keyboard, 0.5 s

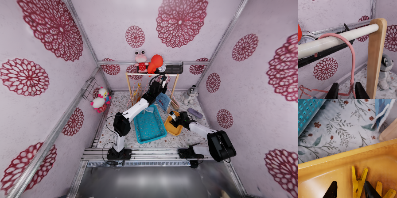R 233 842 396, -44 78 45, 72 1 69, 39. L 145 502 588, 60 4 80, 79 12 -60, 27. Camera 891, 0 77 63, 100 0 0

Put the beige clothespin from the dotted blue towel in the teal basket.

L> d10 r3 s2 i1 q3
